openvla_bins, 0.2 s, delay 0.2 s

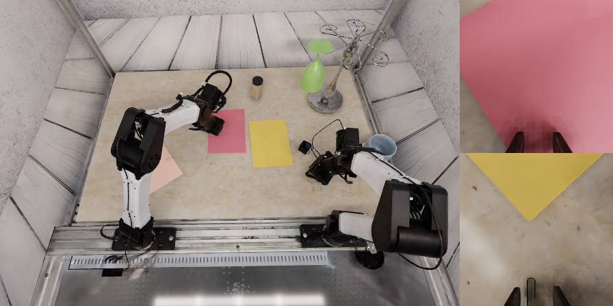R 290 65 865, -32 21 92, 63 -68 37, 28. L -62 -95 969, 18 19 97, 89 40 -24, 22. Camera 825, -2 -47 -88

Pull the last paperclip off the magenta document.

128 128 128 128 128 128 78 128 128 128 128 128 128 58
